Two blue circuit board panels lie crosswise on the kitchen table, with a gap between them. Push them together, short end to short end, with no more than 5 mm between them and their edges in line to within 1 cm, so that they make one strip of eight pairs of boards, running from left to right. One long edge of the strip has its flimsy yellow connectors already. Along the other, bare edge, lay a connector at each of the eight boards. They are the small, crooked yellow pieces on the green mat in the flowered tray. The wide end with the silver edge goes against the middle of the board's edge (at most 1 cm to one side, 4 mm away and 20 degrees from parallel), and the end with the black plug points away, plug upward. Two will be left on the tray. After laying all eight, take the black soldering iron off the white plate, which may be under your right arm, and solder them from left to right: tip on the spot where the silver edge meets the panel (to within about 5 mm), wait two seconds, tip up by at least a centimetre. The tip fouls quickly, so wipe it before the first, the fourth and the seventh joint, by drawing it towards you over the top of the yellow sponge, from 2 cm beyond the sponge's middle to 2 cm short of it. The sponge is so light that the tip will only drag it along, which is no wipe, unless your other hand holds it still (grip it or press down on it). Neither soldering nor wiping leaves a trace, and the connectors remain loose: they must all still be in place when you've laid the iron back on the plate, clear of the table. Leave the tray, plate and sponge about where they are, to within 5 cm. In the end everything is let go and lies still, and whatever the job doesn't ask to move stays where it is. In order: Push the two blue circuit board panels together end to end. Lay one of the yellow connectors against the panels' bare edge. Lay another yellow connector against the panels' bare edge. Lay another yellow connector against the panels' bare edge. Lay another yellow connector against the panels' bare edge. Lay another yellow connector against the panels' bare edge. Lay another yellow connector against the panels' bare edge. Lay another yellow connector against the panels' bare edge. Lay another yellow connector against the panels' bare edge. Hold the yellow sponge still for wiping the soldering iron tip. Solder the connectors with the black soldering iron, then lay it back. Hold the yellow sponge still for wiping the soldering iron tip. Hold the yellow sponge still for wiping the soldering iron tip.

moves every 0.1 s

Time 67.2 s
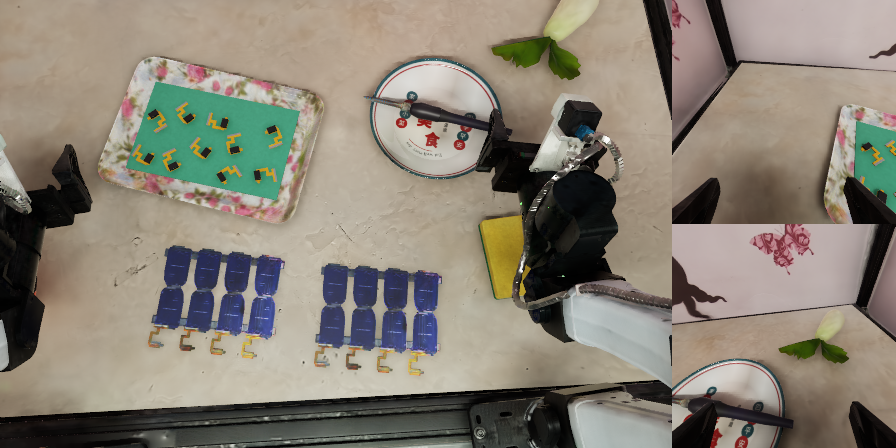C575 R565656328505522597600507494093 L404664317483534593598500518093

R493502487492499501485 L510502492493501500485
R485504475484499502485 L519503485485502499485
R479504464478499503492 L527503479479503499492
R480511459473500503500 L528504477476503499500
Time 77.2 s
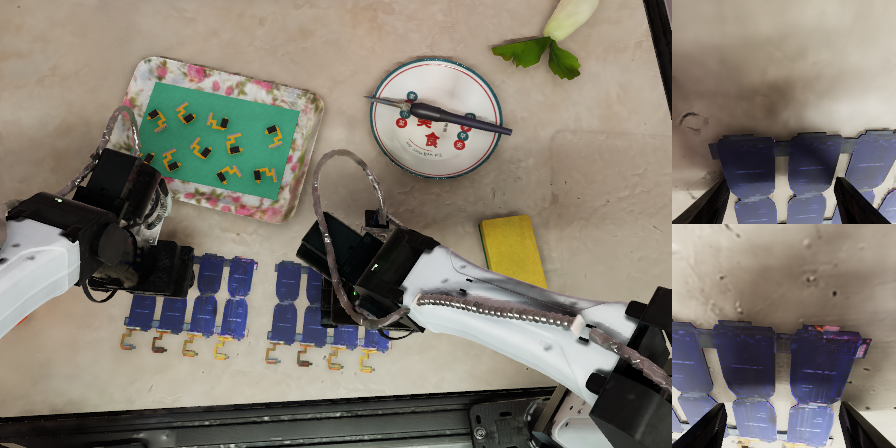C575 R512687269493600497600507494078 L443687280508600499599492491079

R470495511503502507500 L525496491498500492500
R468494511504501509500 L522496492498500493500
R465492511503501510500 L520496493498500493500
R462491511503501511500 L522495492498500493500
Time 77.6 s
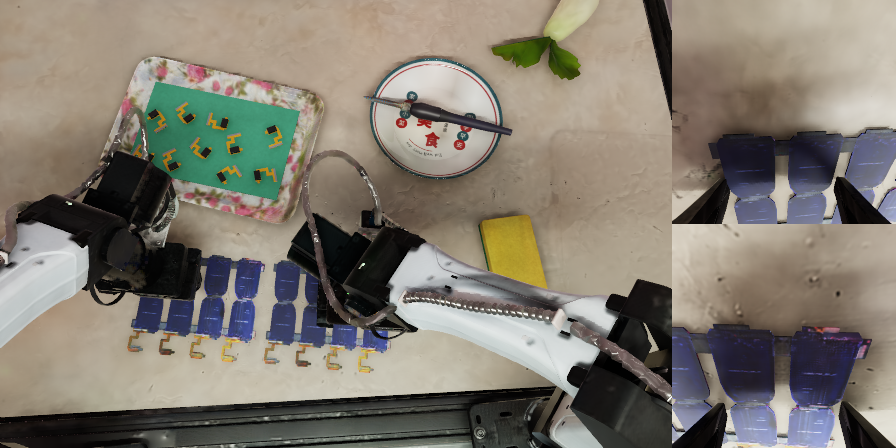C575 R511687269496600497600504493079 L445687279508600499599492492079

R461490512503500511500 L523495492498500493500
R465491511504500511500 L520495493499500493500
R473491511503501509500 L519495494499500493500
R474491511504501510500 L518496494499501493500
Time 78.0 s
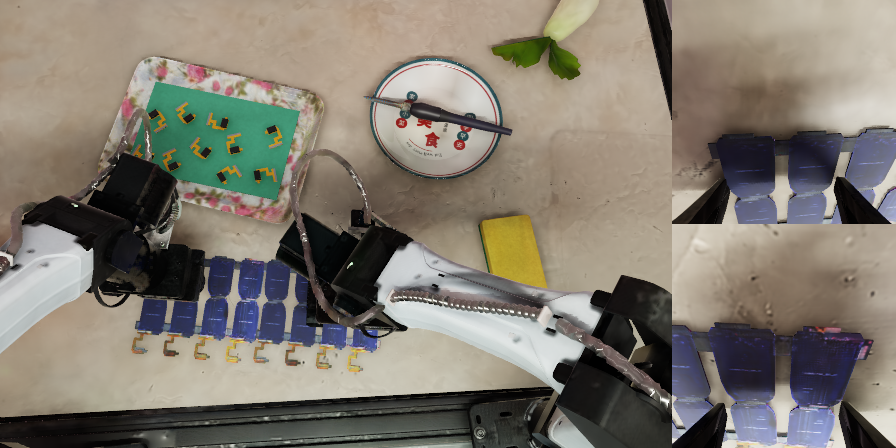C575 R508687269495600496600505494079 L446687279508600498599492492079

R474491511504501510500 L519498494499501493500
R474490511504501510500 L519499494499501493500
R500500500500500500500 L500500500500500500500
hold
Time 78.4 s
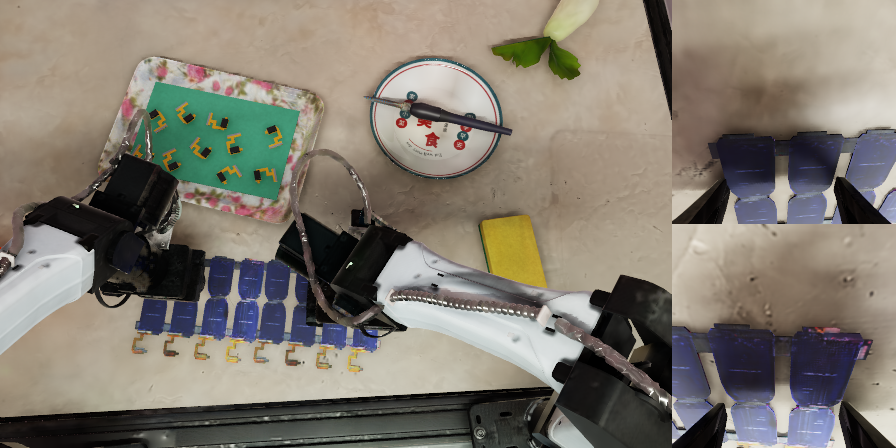C575 R508687269495600496600505493079 L446687279507600499599493493079

hold
L503500499
L503500499
L502500499
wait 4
R505500500500500500514 L496500501500500500514
R511500499500500500514 L491500501500500500514
R517500499500500499508 L486500501500500501508
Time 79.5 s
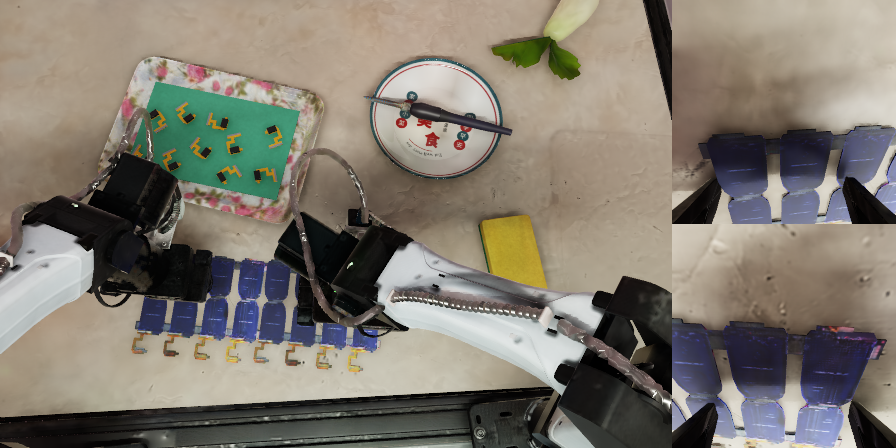C575 R507687269492600496599508494092 L447687278510599498599490492092

R525500497 L479500502
R527497497499501496500 L478496501501500503500
R529493497499501495500 L481492500500500503500
R525485497499501494500 L486484498500501503500
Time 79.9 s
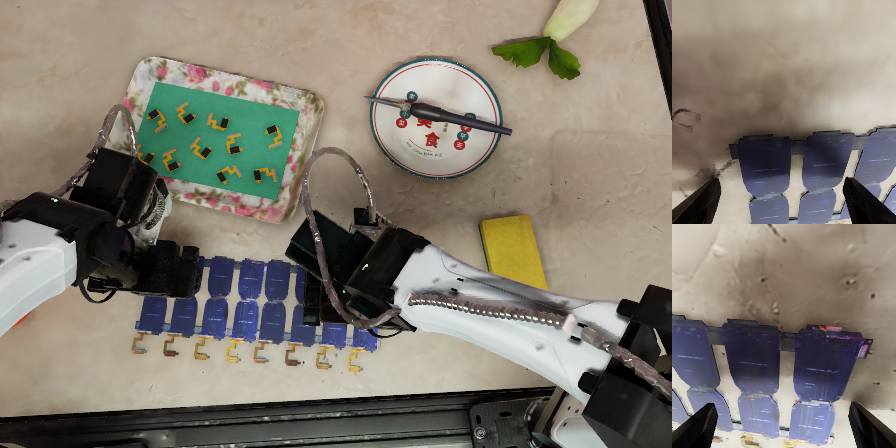C575 R508685270488599498599512495092 L443686279511599497599489493092

R523478496499501494500 L490475498501501503500
R521473496498501493500 L494465501502500503500
R516468498498501494500 L497460504503500503500
R519471509500495495500 L494470517503503504460
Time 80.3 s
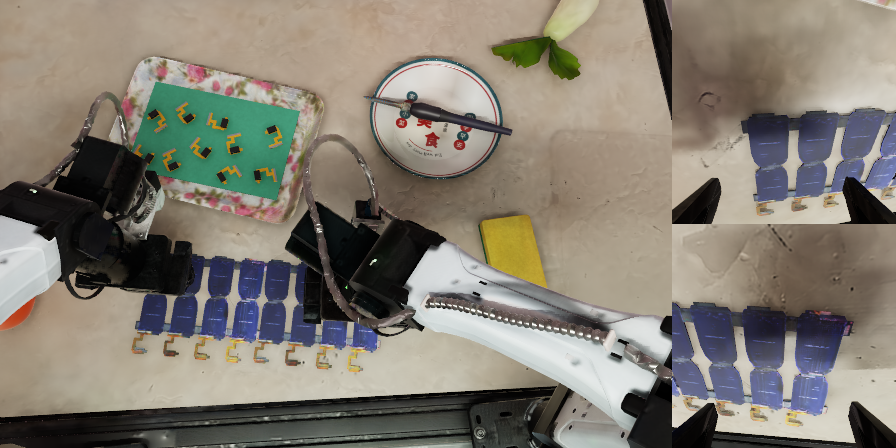C575 R508678270488599498599512495092 L443680279511599498599489492092

R526476518501488496500 L490482528502506505460
R529485517501488495500 L489492527501506505460
R529490518501485495500 L486499531500507506473
R525492518501483496500 L485499533500508506483
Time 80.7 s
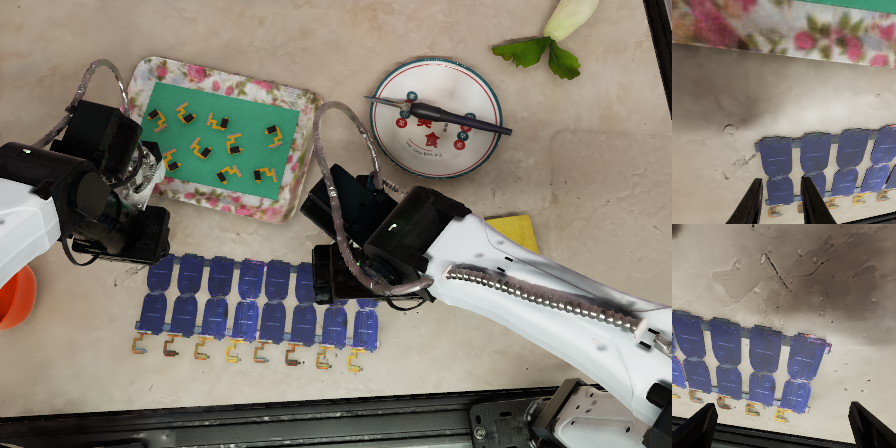C575 R511673277486599499599514507092 L442676289510599498598490486029

R525493524502482497500 L485497542501510506500
R522496517501486497500 L486496533501508505500
R522499516501485497500 L486497532501509506500
R521501517500484497500 L486497532500509506500
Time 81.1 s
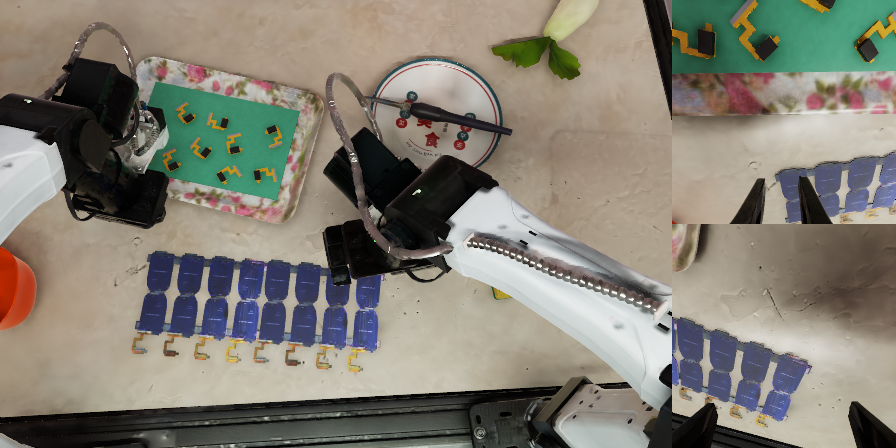C575 R514671285484599501596516522092 L440676301508600499597492477027

R522500523501483497500 L485497541500510506500
R519500518500487497500 L486498531500508506500
R519500518501485497500 L485498529499508506500
R520500521501482498500 L485498530499509506500
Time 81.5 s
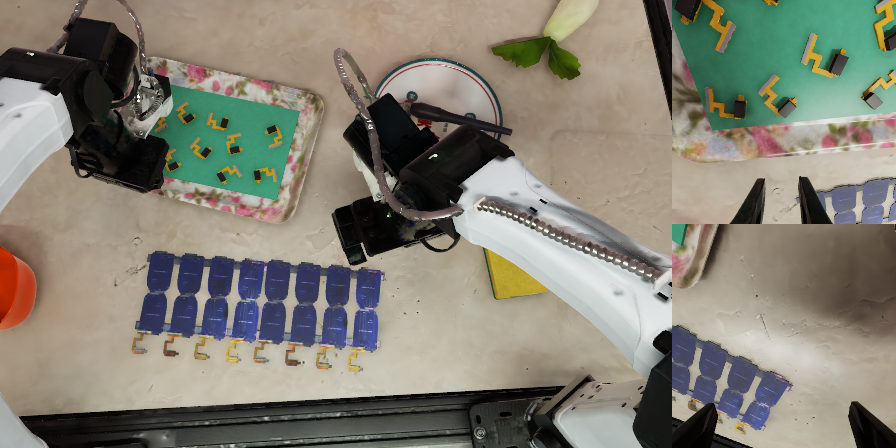C575 R517670292482598502593516533092 L438676312506600499595494470027

R521500524501483498500 L485498534499509506500
R523499529502480499500 L485505527499508506500
R523499531503477499500 L486509517498507506500
R520500522502481499500 L488508508498505505500
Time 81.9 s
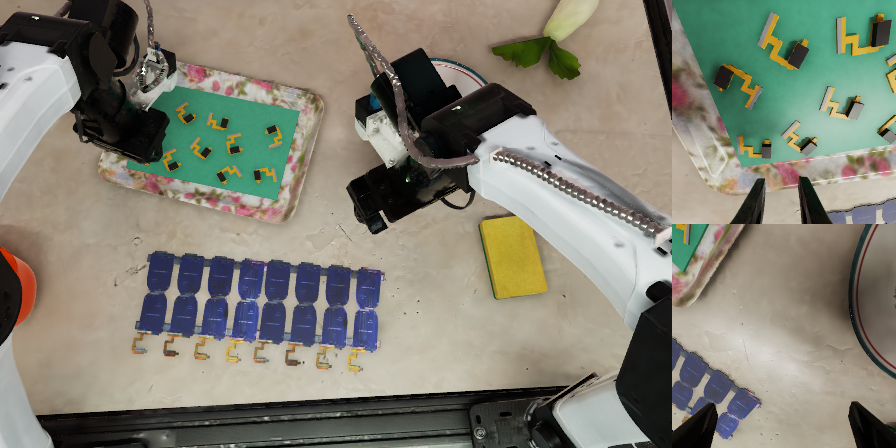C575 R520669303479598504585516550092 L436678322504600500593496462027

R520500522502479499500 L489508504499503505500
R520500524502477499500 L490507502500501504500
R519500521501481499500 L491505502500500504500
R521500522501481499500 L491507502500500503500
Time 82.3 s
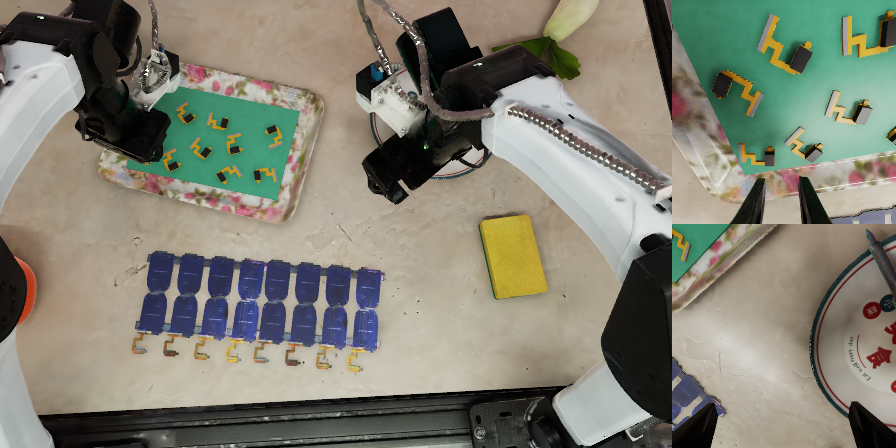C575 R523668315476597507573513568092 L436679323503600499591497460027

R521501522501478499500 L491509501499500503500
R518501517500482499500 L491508501499500503500
R520502520501481499500 L491508500499499504500
R521502519501479499500 L491507500500499504500
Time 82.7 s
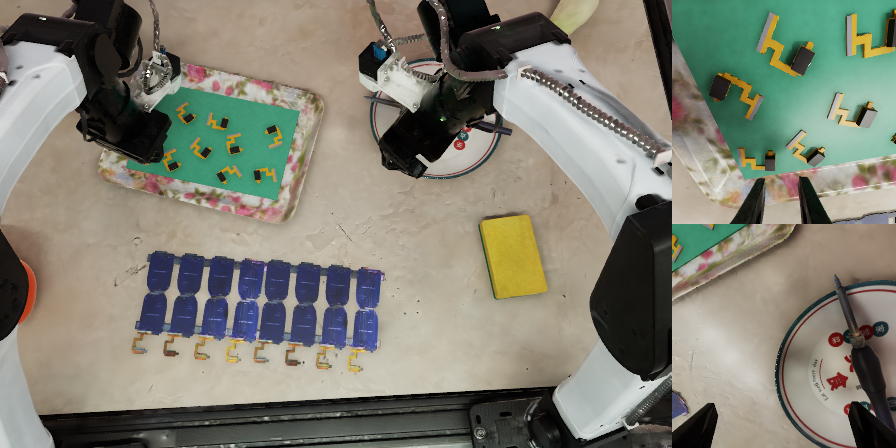C575 R526667326473596509559509581092 L436681324503600499591497459027

R519501516500483499500 L491506500500499503500
R520502515500483499500 L492505500500499503500
R518503510498484499500 L492503501500499503500
R516503511498484500500 L492502501500499503500
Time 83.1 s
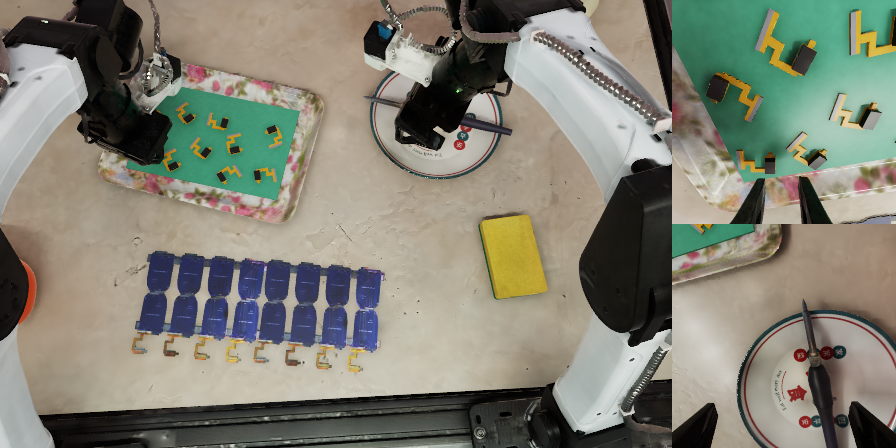C575 R529666334470595511546504589092 L436681323503600499591497459027

R516504507497487499500 L492502500500499503500
R516505501496489499500 L493502500500499503500
R514504498496491499500 L494502500
R513505497495493499500 L497501500
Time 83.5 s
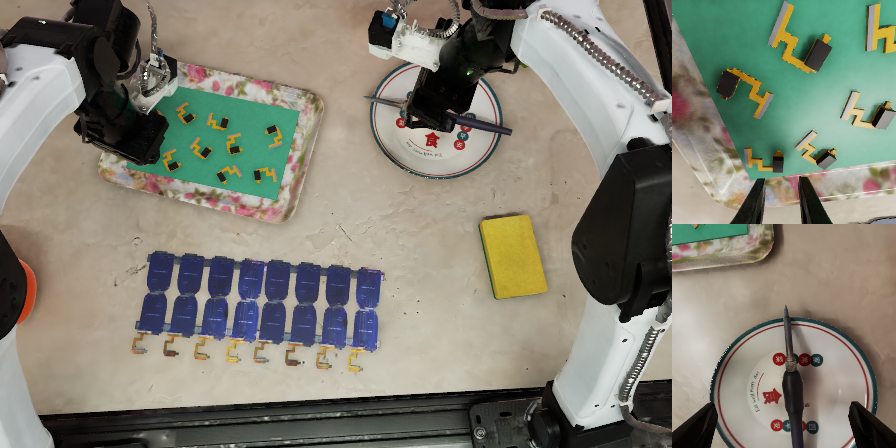C575 R531665341468594512534500594092 L434682323500600499591499460027

R513505497495495499500
R513506496495495500500
R513506496494496500500
R513506496494496500500
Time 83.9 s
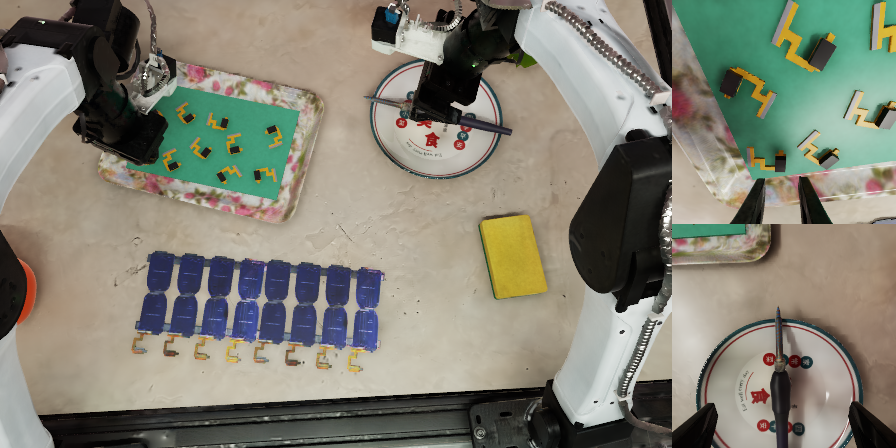C575 R531665343467594512529498596092 L434682324500600499591500460027

R512506495494497499500
R511506490493499499500
R510506488493500499500
R510506488493501499500
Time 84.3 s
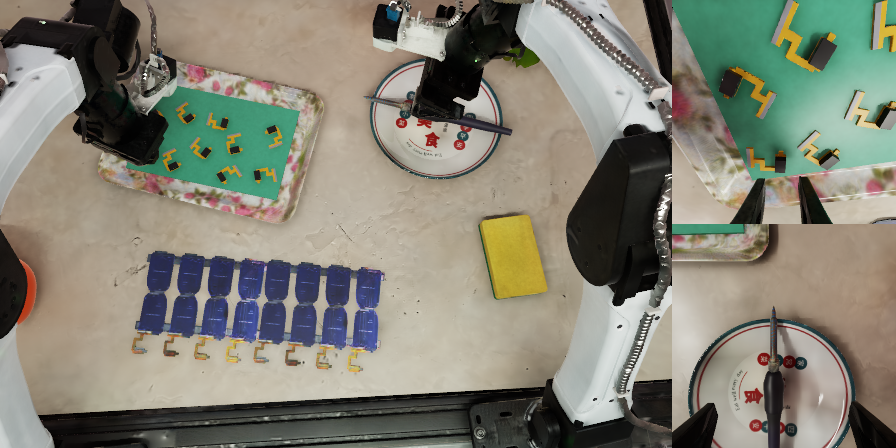C575 R532665345467594512525497597092 L434682323500600499591500460027

R510506488493501499500
R510506488493501499500
R509506489493501499500
R506505492495501500500
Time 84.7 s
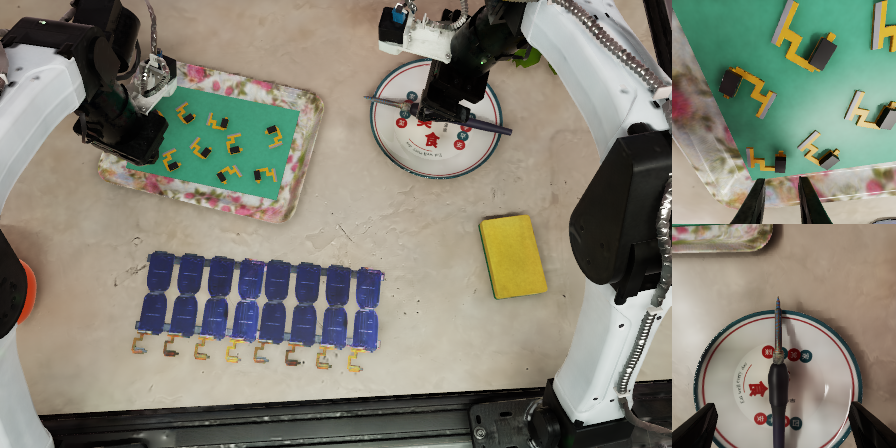C575 R534666343467594509526500597092 L434682323500600499591500460027

R503504494496500500500
R500502497
hold
hold
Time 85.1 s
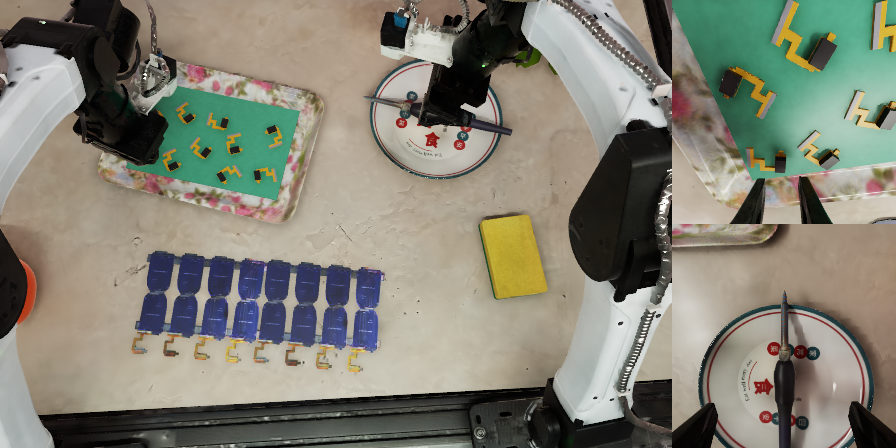C575 R534667342467594506526503596092 L434682323500600499591500460027

R500498502
R500498502
R500498502
hold
hold
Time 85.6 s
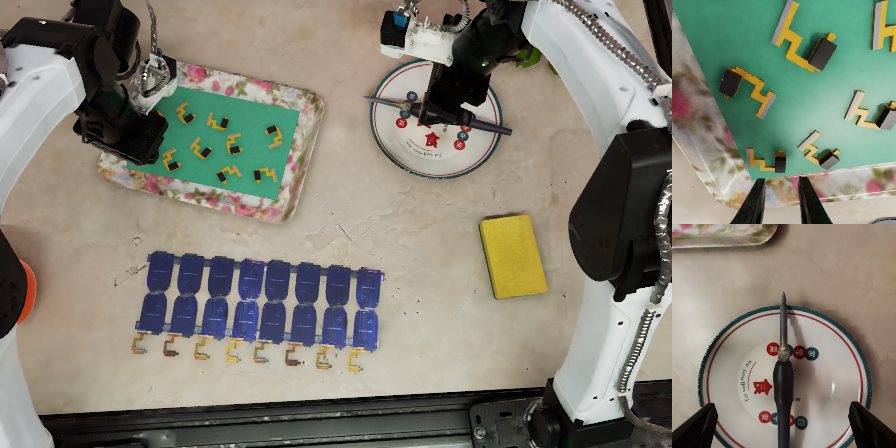C575 R534667342467594506526503597092 L434682323500600499591500460027

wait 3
L500503501500501500500
L499506501500503500500
L499509502500504500500
L499510502500503500500
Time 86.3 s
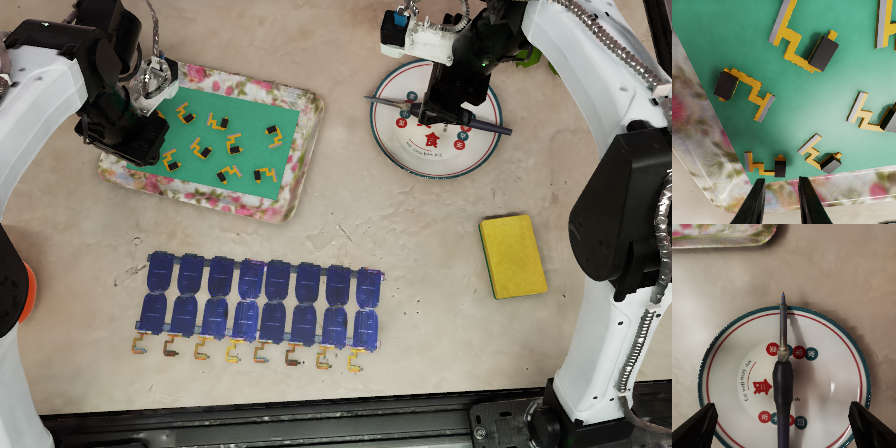C575 R534667342467594506526503597092 L434683323500600498591500459027

L499510502
L499508501
L499505501
L499502502
